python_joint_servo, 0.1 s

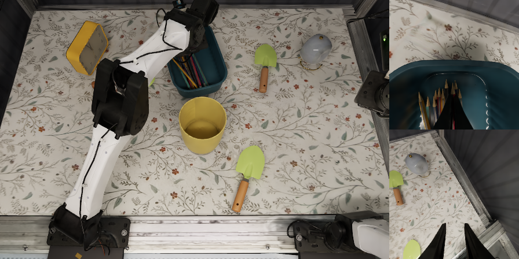R joints 7 70 72 -68 27 30, 273 -342 234, 42 -38 -82, -49 -86 15, 33. L joints -27 150 135 -49 -20 -42, 562 80 35, 52 12 -85, 31 -95 5, 6. Camera 0 37 726, 37 1 -93, 2 -100 -1
right.servo_j([0.128, 1.224, 1.265, -1.194, 0.465, 0.517])
right.gripper.move(0.033)
left.servo_j([-0.474, 2.619, 2.357, -0.858, -0.356, -0.729])
left.gripper.move(0.006)

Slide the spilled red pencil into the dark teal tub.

right.gripper.move(0.034)
left.servo_j([-0.472, 2.622, 2.385, -0.864, -0.340, -0.734])
left.gripper.move(0.001)
